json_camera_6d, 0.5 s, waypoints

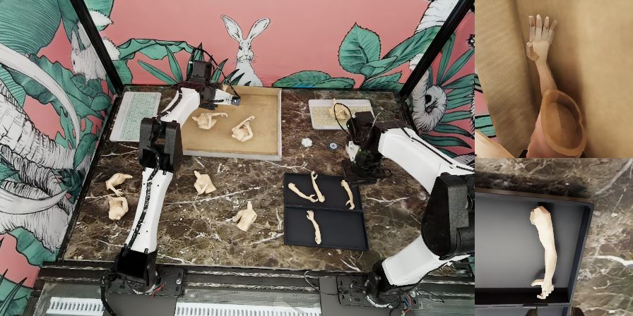R 348 74 831, 14 53 84, 99 -9 -10, 21. L -82 -238 1090, 24 -15 96, -22 96 20, 29. Camera 831, -1 -54 -84
{"right": {"position": [0.348, 0.074, 0.831], "rotation": [-0.025, -0.843, 0.537, 0.990, -0.094, -0.101], "gripper": 0.021}, "left": {"position": [-0.082, -0.238, 1.090], "rotation": [0.946, 0.256, -0.198, -0.216, 0.955, 0.203], "gripper": 0.029}}

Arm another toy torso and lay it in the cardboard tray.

{"right": {"position": [0.348, 0.074, 0.831], "rotation": [-0.025, -0.843, 0.538, 0.990, -0.094, -0.102], "gripper": 0.020}, "left": {"position": [-0.084, -0.240, 1.094], "rotation": [0.950, 0.249, -0.189, -0.207, 0.954, 0.215], "gripper": 0.000}}
